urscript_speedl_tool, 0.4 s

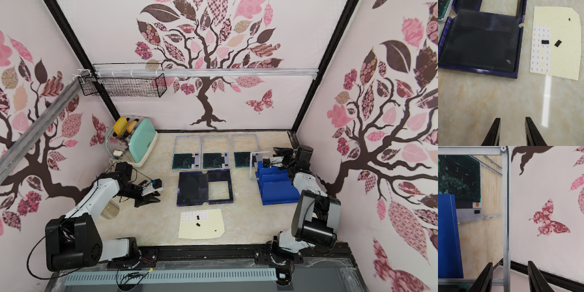R 277 717 555, -31 42 85, -5 -90 43, 38. L -291 780 344, 59 80 11, 20 -1 -98, 26. Camera 892, -1 77 64, 100 1 0

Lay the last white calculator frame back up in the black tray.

speedl(in_tool([-0.001, 0.000, 0.002, 0.00, 0.00, 0.01]), a=5) # right
rq_move(148) # right
speedl(in_tool([0.000, 0.000, 0.000, 0.00, 0.00, 0.00]), a=5) # left
rq_move(182) # left
